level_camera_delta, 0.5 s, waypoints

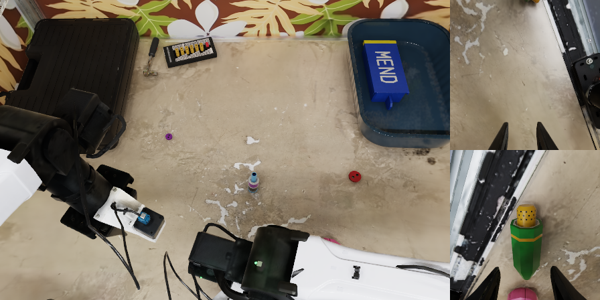R 37 633 66, 0 100 0, -48 0 88, 55. L -183 543 163, 25 96 -13, -44 -1 -90, 30. Camera 703, -3 88 48, 100 4 0

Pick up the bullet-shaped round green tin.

R498526502500501500501 L500500500501501499499
